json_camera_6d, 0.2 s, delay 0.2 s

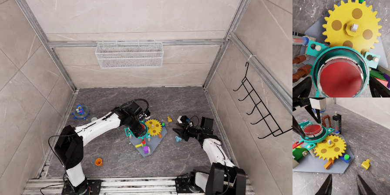R 183 180 834, -74 -14 66, 58 -64 51, 40. L -48 190 862, 31 45 84, 56 63 -54, 91. Camera 896, -1 -64 -77
{"right": {"position": [0.183, 0.180, 0.834], "rotation": [-0.350, -0.758, -0.550, 0.577, -0.637, 0.511], "gripper": 0.040}, "left": {"position": [-0.048, 0.190, 0.862], "rotation": [0.770, -0.636, 0.054, 0.559, 0.630, -0.539], "gripper": 0.091}}

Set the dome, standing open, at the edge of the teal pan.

{"right": {"position": [0.164, 0.161, 0.811], "rotation": [-0.214, -0.800, -0.561, 0.560, -0.571, 0.601], "gripper": 0.015}, "left": {"position": [-0.052, 0.185, 0.853], "rotation": [0.770, -0.636, 0.055, 0.559, 0.630, -0.539], "gripper": 0.092}}
